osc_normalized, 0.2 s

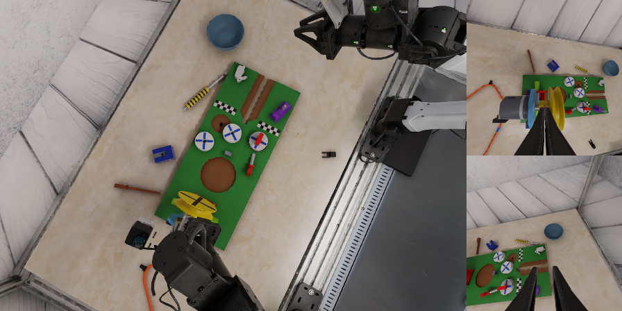R 344 -309 281, 83 -1 -55, -12 -98 -16, 24. L 382 173 277, 58 -17 -79, 0 -98 21, 0. Camera 318 72 845, 6 -12 -99, -89 -46 0

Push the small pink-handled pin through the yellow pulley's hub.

[0.000, 0.000, 0.000, 0.000, 0.000, 0.000, 0.49, 0.014, 0.004, 0.030, -0.002, 0.118, -0.019, 1.00]
